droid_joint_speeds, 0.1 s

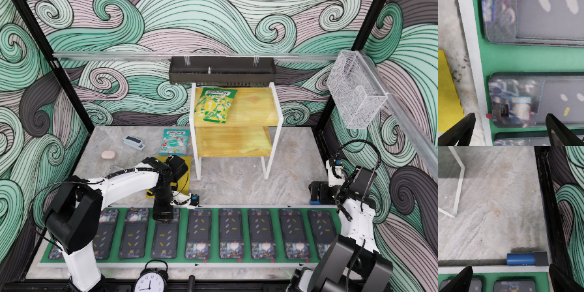R joints -32 75 46 -24 -22 -25, 314 -433 142, 69 1 -72, 0 -100 -1, 90. L joints -34 106 74 -60 0 54, 263 119 62, -4 3 -100, -100 -2 4, 78. Camera -130 -60 887, 65 -1 -76, 0 -100 1

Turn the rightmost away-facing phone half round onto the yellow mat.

[0.00, 0.00, 0.00, 0.00, 0.00, 0.00, 0.03, 0.03, 0.01, -0.01, -0.01, 0.02, 0.00, 0.15]
